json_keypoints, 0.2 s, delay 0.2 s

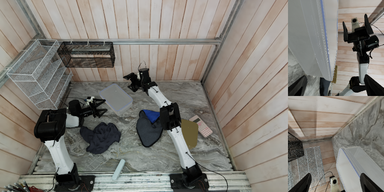R 612 51 145, 48 80 -37, -22 -30 -93, 78. L 439 197 97, 49 -86 -12, 8 -9 99, 96. Camera -122 -64 890, 63 -1 -78, -1 -100 0
{"right": {"points": [554.8, -44.7, 189.6, 622.8, 65.7, 190.5, 601.6, 35.8, 99.4]}, "left": {"points": [380.0, 301.1, 111.1, 443.3, 192.1, 154.5, 433.8, 202.6, 39.1]}}

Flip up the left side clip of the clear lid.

{"right": {"points": [515.4, 18.3, 204.8, 582.1, 129.4, 204.8, 562.7, 97.8, 114.0]}, "left": {"points": [394.5, 293.4, 116.9, 459.8, 185.6, 160.5, 452.7, 197.3, 45.1]}}
